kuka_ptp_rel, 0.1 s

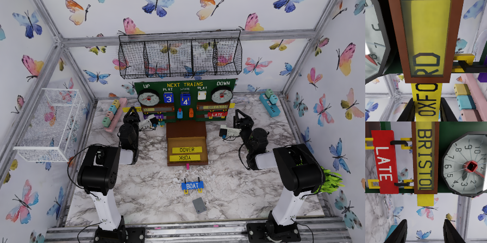R joints 9 108 37 70 -4 -90, 470 -217 171, 97 23 0, 0 -1 100, 48. L joints -8 114 48 65 -11 90, 517 269 172, 100 6 -1, -1 1 -100, 29. Camera -89 36 945, 57 0 -82, -3 -100 -2

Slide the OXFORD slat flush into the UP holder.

R: GRIP(48.9)
L: GRIP(17.7)
